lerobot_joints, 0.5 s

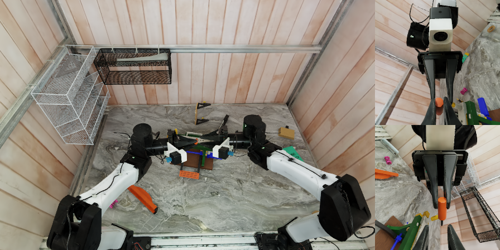R joints 27 84 56 14 -55 -70, 300 1 272, 13 98 -13, 54 4 84, 24. L joints -22 77 47 27 61 61, 279 37 290, 12 -99 -2, -53 -5 -85, 10. Camera -123 71 887, 63 -2 -78, -2 -100 0
{"right_j1.pos": 27.4, "right_j2.pos": 84.4, "right_j3.pos": 56.4, "right_j4.pos": 14.5, "right_j5.pos": -54.5, "right_j6.pos": -69.9, "right_grip.pos": 26, "left_j1.pos": -21.8, "left_j2.pos": 76.7, "left_j3.pos": 46.6, "left_j4.pos": 27.1, "left_j5.pos": 61.2, "left_j6.pos": 60.6, "left_grip.pos": 11}

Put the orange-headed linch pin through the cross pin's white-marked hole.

{"right_j1.pos": 24.3, "right_j2.pos": 80.8, "right_j3.pos": 55.6, "right_j4.pos": 10.8, "right_j5.pos": -58.8, "right_j6.pos": -71.5, "right_grip.pos": 26, "left_j1.pos": -21.8, "left_j2.pos": 76.8, "left_j3.pos": 46.4, "left_j4.pos": 27.1, "left_j5.pos": 61.1, "left_j6.pos": 60.6, "left_grip.pos": 0}
